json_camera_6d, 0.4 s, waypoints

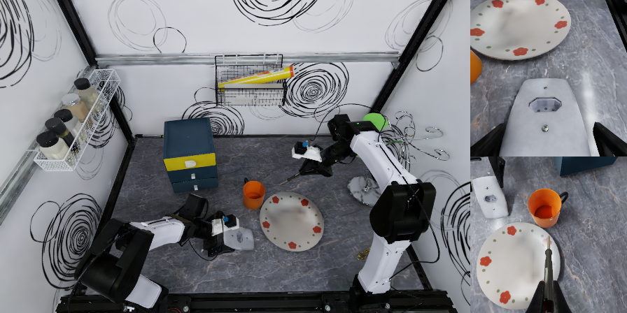R 237 52 844, -60 48 64, 7 -76 65, 9. L -19 281 847, 78 37 51, 7 75 -65, 92. Camera 886, 1 -64 -77
{"right": {"position": [0.237, 0.052, 0.844], "rotation": [-0.799, -0.432, -0.418, 0.074, -0.760, 0.645], "gripper": 0.009}, "left": {"position": [-0.019, 0.281, 0.847], "rotation": [0.627, -0.542, -0.560, 0.067, 0.753, -0.654], "gripper": 0.092}}

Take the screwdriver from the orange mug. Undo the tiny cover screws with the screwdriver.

{"right": {"position": [0.237, 0.052, 0.844], "rotation": [-0.799, -0.432, -0.418, 0.074, -0.760, 0.645], "gripper": 0.000}, "left": {"position": [-0.004, 0.262, 0.832], "rotation": [0.829, -0.406, -0.385, 0.080, 0.767, -0.637], "gripper": 0.093}}
